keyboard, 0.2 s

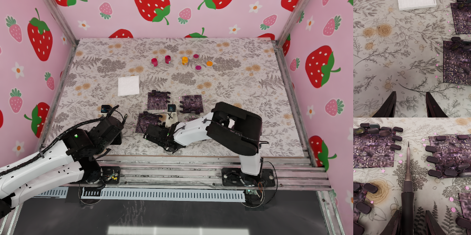R -28 818 394, 4 66 75, 100 -2 -3, 35. L -268 759 340, 1 77 64, 100 1 -2, 40. Camera 832, -2 89 46, 100 2 0

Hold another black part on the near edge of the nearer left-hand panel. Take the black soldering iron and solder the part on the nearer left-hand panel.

R> d1 r13
